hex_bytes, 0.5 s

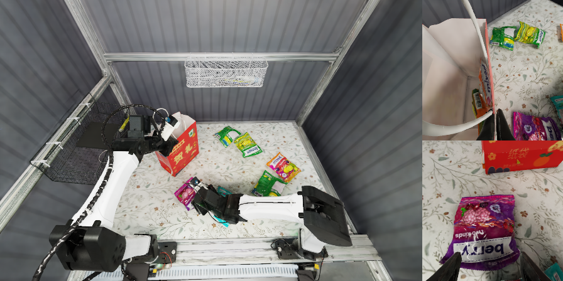R -56 708 254, -50 69 52, 72 -1 70, 64. L -159 530 425, 47 65 60, 77 3 -64, 2. Camera 797, 0 78 63, 100 0 0

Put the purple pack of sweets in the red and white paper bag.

8008008008008008004D37FA7FC80380180D809FFF
